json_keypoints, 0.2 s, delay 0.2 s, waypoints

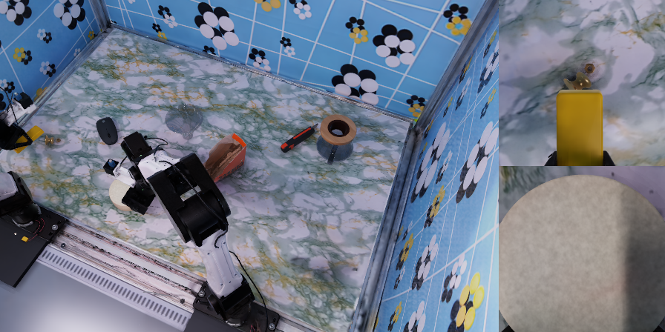R 170 52 29, -2 38 -92, 100 1 -2, 76. L 171 425 83, 40 -9 -91, -21 -98 1, 29. Camera -190 -422 1011, 49 21 -85, 40 -92 0
{"right": {"points": [172.3, 6.6, 139.6, 121.4, 51.8, 29.7, 217.7, 52.9, 27.8]}, "left": {"points": [123.5, 436.7, 192.4, 166.1, 401.5, 83.1, 176.5, 449.5, 82.7]}}

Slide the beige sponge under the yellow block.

{"right": {"points": [177.8, 73.8, 139.6, 127.5, 118.7, 29.1, 224.6, 122.2, 29.1]}, "left": {"points": [124.4, 437.1, 192.1, 167.2, 404.1, 82.8, 176.8, 445.7, 82.4]}}
